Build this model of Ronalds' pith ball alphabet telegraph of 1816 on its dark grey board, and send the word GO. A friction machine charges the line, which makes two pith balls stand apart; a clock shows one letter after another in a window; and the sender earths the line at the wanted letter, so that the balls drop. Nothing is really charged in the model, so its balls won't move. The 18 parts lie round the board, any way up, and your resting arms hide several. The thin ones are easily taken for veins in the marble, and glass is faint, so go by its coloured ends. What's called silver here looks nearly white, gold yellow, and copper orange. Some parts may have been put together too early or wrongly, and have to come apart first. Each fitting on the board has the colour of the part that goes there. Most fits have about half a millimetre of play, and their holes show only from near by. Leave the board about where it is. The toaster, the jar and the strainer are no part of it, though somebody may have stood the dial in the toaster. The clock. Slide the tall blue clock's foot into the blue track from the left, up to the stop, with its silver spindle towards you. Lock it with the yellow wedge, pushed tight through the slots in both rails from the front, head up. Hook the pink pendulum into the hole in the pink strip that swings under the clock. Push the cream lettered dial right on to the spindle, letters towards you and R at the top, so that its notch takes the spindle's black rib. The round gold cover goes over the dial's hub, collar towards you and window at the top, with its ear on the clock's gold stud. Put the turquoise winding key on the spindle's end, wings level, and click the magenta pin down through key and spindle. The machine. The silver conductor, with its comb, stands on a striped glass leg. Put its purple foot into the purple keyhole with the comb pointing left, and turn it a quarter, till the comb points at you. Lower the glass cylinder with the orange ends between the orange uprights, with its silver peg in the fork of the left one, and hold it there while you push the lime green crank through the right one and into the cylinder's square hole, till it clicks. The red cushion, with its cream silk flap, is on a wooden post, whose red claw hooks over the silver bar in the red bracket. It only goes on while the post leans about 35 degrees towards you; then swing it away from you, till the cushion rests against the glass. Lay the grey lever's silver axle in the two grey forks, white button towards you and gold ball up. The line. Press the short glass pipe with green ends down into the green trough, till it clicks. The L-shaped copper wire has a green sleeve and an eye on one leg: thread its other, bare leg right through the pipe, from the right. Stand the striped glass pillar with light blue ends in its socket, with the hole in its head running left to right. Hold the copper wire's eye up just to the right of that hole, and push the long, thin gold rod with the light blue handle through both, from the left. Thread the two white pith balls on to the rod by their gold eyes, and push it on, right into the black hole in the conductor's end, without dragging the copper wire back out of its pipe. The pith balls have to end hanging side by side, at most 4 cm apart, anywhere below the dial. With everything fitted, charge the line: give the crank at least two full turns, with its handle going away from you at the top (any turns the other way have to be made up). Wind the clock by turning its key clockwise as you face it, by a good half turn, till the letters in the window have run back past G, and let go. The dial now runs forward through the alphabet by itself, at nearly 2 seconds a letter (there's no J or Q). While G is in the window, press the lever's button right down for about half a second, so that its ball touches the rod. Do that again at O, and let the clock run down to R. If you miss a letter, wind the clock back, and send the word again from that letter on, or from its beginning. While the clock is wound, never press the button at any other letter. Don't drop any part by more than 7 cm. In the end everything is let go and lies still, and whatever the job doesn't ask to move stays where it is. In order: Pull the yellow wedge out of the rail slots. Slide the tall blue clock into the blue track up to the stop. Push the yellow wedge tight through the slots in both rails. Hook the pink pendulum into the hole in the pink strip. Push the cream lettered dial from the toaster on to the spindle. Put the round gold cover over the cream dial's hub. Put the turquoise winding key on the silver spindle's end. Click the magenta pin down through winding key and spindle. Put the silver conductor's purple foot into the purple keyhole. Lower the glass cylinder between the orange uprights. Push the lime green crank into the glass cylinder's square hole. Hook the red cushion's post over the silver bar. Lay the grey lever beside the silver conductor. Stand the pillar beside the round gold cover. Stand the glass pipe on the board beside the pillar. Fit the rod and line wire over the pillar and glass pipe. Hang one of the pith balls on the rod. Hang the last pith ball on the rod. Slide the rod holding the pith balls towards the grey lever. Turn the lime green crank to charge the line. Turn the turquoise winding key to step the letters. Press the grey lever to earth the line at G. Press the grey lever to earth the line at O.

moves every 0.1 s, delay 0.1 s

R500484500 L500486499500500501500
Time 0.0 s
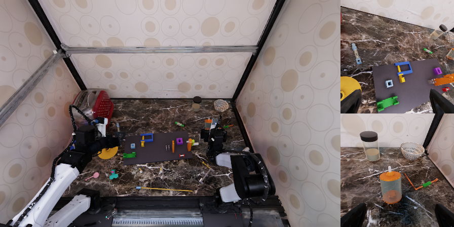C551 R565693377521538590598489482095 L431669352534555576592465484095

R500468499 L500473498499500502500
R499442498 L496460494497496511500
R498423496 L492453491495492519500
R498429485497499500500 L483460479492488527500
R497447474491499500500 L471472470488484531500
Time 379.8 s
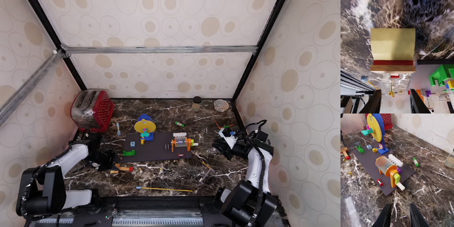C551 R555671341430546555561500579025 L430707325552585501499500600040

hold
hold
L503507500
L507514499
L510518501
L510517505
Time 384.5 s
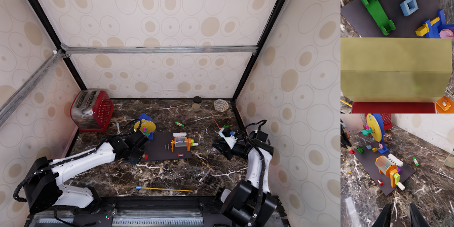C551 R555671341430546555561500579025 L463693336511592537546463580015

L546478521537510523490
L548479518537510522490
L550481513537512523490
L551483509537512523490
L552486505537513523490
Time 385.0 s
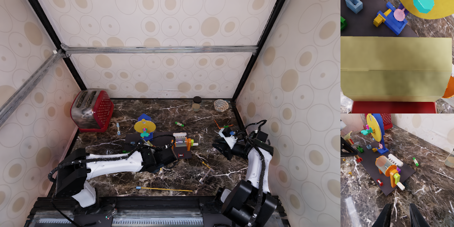C551 R555671341430546555561500579025 L484693337496574567574457552015

L554488501537514523490
L555492498537514523490
L557494496537514522490
L551496497534512519490
L545497499531511517490
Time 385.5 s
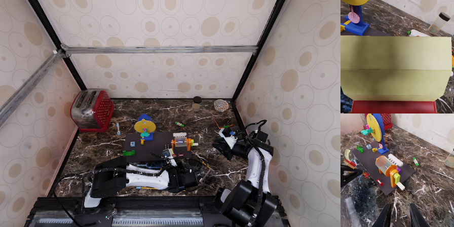C551 R555671341430546555561500579025 L506699333497543590594471517015

L533495505525507512490
L524494510521505509490
L509497513516502507490
L500501513512500506490
L498498511508498503490
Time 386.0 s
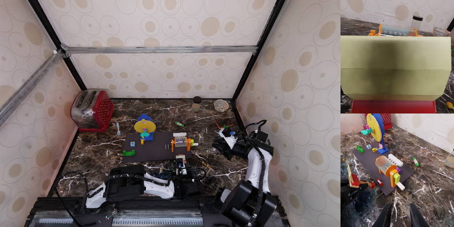C551 R555671341430546555561500579025 L516704332505523597599486498015

L499493509506497500490
L500491506505497499490
L499492504505497499490
L498493504504497499490
L497494504504496499490
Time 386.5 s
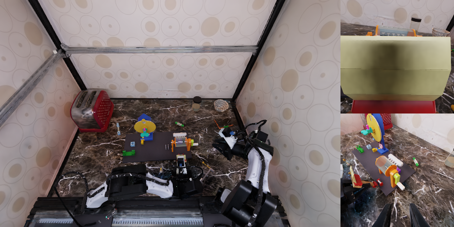C551 R555671341430546555561500579025 L517704334506520598599488497015

L497496504503497499490
L498498503502498499490
L500498502
hold
hold
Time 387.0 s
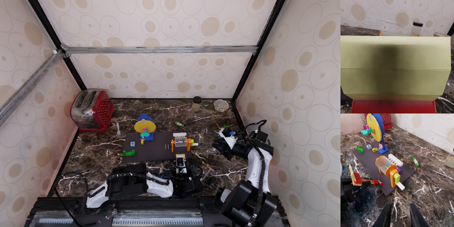C551 R555671341430546555561500579025 L516703335503516599599487499015

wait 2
L501504501
L501506502
L501509503498501500490
L501507502
L502504501
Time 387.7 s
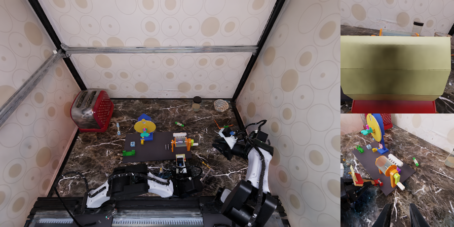C551 R555671341430546555561500579025 L516704336502516599599488500015

L502503500
L503503500
L503503500
L503503499
L502503499
L502502500
L501502500
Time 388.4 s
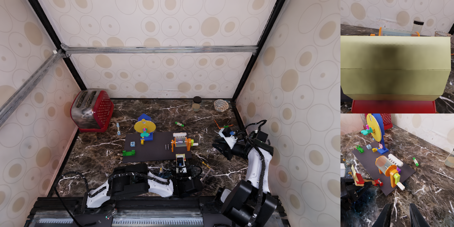C551 R555671341430546555561500579025 L516705336503517598599487499015

hold
hold
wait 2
L499499501
L499500503
L499500504
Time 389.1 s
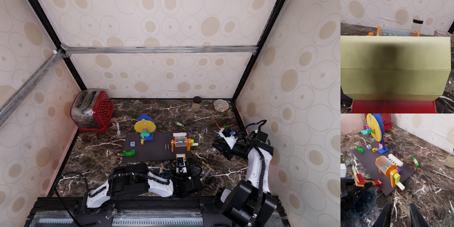C551 R555671341430546555561500579025 L516705336504518598599487498015

L499500504
L499501504
L499501503
L499501503
L499501504
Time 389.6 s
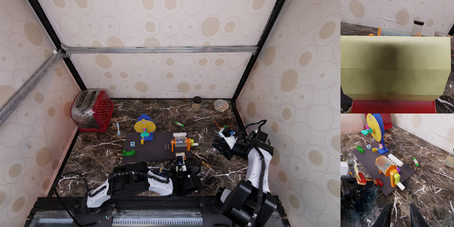C551 R555671341430546555561500579025 L516705338504518598599485499015

L500501504
L499501504
L499501504
L499501504
L498501504
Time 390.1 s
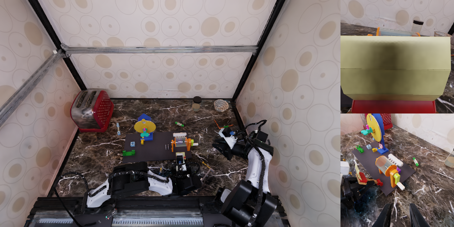C551 R555671341430546555561500579025 L516705338504518598599486498015

L498501504
L500500500500500500490
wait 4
L499500500
L498500500
L498500500
L497500500
L496500500
L496499500
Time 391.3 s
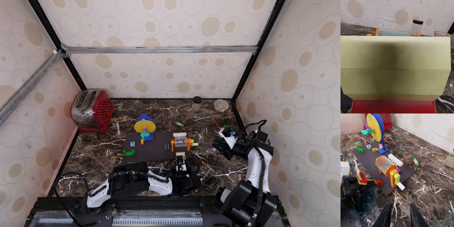C551 R555671341430546555561500579025 L516705338505518598599486498015

L497498500
L497497499
L496497499
L496497499
L495497499
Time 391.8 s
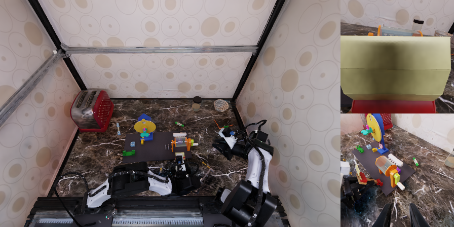C551 R555671341430546555561500579025 L516706338505518598599486498015

L496497499
L496496499
L496496499
L496496498
L500500500500500500490
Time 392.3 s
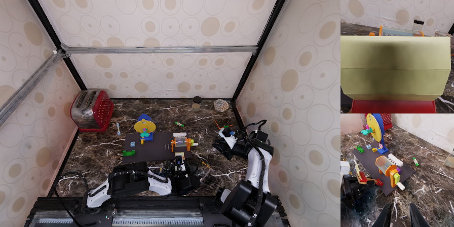C551 R555671341430546555561500579025 L515706338505518598599485498015

hold
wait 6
L501500499500499502490
L502501498500499503490
L502501498501498504490
L502502499501497505490
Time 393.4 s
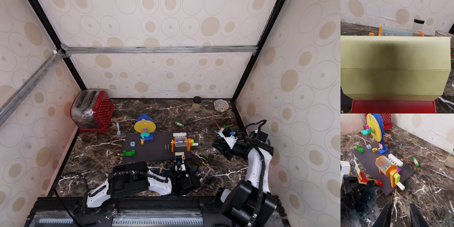C551 R555671341430546555561500579025 L515706338504519598599486498015

L502502501501496505490
L501503502501495504490
L501504502501495504490
L501505503501495503490
L502505503501495503490
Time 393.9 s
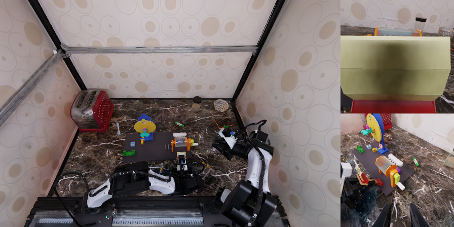C551 R555671341430546555561500579025 L516706339500519598600494501015

L502506504501495503490
L502506505501495503490
L502507505500495503490
L500500500500500500490
L500500500500500500490
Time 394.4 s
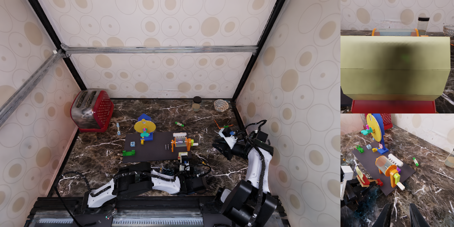C551 R555671341430546555561500579025 L517706339494518598600501506015

hold
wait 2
L500500502
L500501504499499500490
L500502505
L501503505
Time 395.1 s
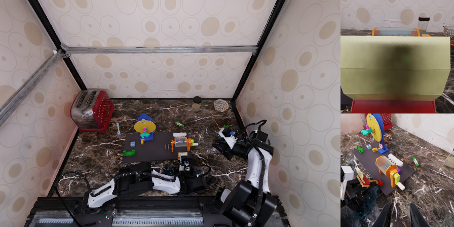C551 R555671341430546555561500579025 L517706339494518598600500506015

L501503505499498499490
L501504506
L501504505
L501504505
L501504505
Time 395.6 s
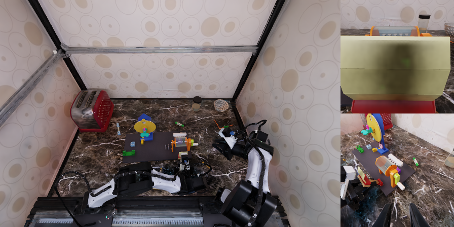C551 R555671341430546555561500579025 L517706339494520598600501506015

L501504505
L501504505
L501504505
L501503504
L501501503
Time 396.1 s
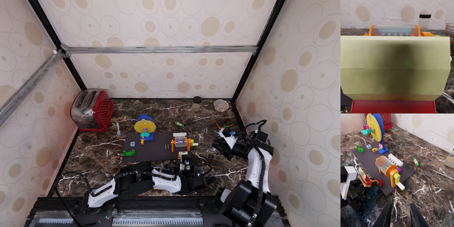C551 R555671341430546555561500579025 L517707340493519598600502507015

hold
hold
L501497502495499498490
L501495502488500498490
L501495504483500497490
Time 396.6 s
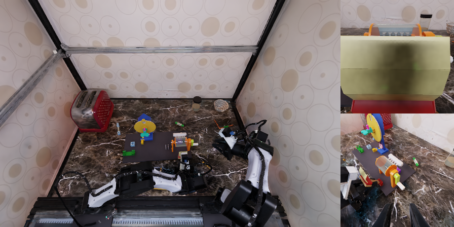C551 R555671341430546555561500579025 L517707340492521598600501508015

L501495505479500496490
L501495506476501495490
L500495506475500494490
L500495506475500494490
L500495506475500494490
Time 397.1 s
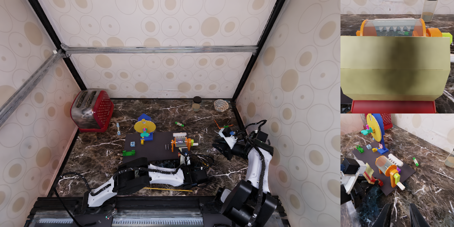C551 R555671341430546555561500579025 L517707342491541591600503508015

L500496506475500494490
L500496506476500494490
L500497506476500495490
L500497506477500495490
L500497506477501495490
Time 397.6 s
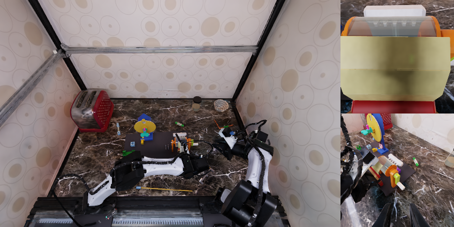C551 R555671341430546555561500579025 L517707344492565575600503509015

L500498506478501495490
L501497504484501496490
L501497502491501497490
L501497501497502499490
L501497501
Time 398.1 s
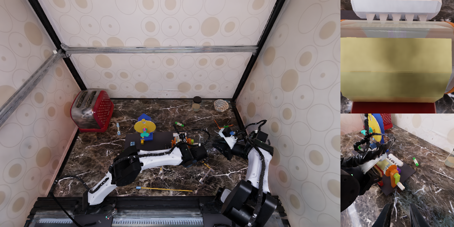C551 R555671341430546555561500579025 L516707345494580560600501510015

L501497501
L501497501
L502497501
L502497501
L502497501499501499514
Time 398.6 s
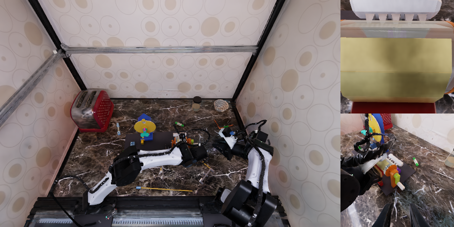C551 R555671341430546555561500579025 L516707345494580560600501509015

L501497501499501499510
L501497501499501499507
L502495501
L502495501
L501495501
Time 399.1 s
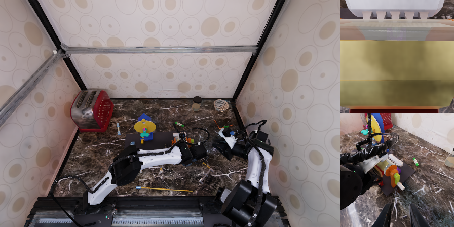C551 R555671341430546555561500579025 L516707345494581558600501508025

L501495501
L502487494
L503479487
L503471481
L503466476
L499473479
L496482483
L495492486
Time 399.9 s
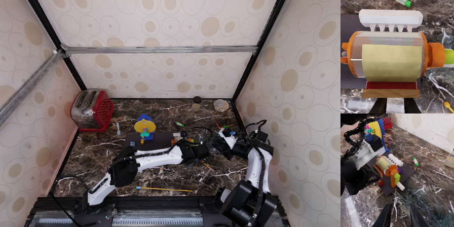C551 R555671341430546555561500579025 L518699343496580559600498509025

L495497488
L496497488
L497497488
L497497490
L499497492
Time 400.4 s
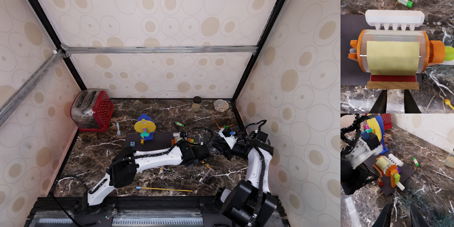C551 R555671341430546555561500579025 L517699342495581559600500509025

L498498496
hold
L498501501
L499503500
L499503500
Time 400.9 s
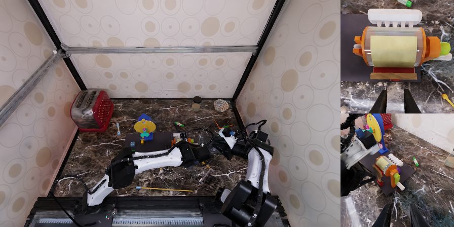C551 R555671341430546555561500579025 L517697340495581559600500509025

L499503500
L499503500
L499503500
L500502500
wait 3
R503505499493508500500 L498492496502503499500
R505510499485516500500 L496483492504506498500
R506517495477524499500 L480472492507511496500
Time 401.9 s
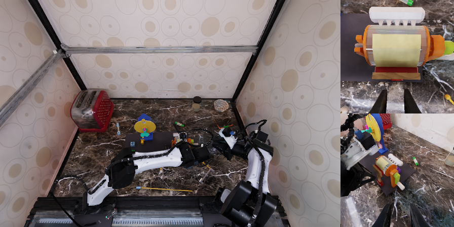C551 R555671340431547555564502577025 L516698339494580559600501508025

R508521493472530498500 L471460493510515493500
R510524492470535498500 L454458497511518492500
R512525491469537498500 L449459502513520491500
R514524491469539498500 L443469506512521493500
R515523491470540498500 L441475510512521495500
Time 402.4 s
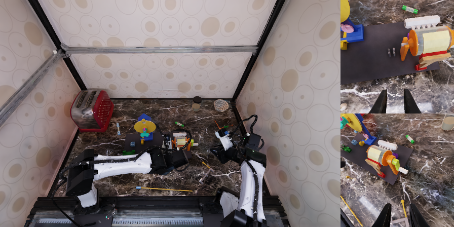C551 R553677335450567555583520551025 L493687334508575565599499490025

R515523490470540497505 L443480509511524495500
R515522488470540497505 L445483506510526496500
R515521487471540496500 L447484503510529495500
R514519487472539496500 L450484502510531495500
R513516489474539495500 L455484500510532495500
